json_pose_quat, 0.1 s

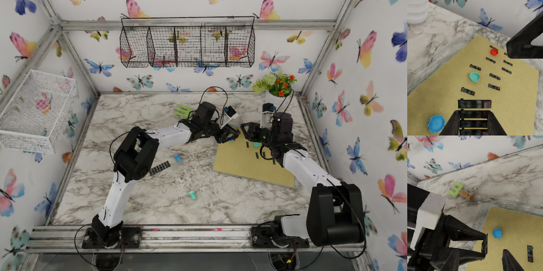R 377 -207 180, 74 46 -48, 22 -85 -48, 45. L 393 -160 111, 13 -87 -47, -92 -28 26, 31. Camera -142 -29 878, 57 0 -82, 0 -100 0
{"right": {"position": [0.377, -0.207, 0.180], "rotation": [0.272, -0.861, 0.008, -0.430], "gripper": 0.045}, "left": {"position": [0.393, -0.160, 0.111], "rotation": [0.391, 0.727, -0.454, 0.336], "gripper": 0.031}}

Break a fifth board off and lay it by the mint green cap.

{"right": {"position": [0.408, -0.192, 0.177], "rotation": [0.264, -0.855, -0.001, -0.446], "gripper": 0.046}, "left": {"position": [0.395, -0.158, 0.112], "rotation": [0.389, 0.728, -0.453, 0.337], "gripper": 0.020}}
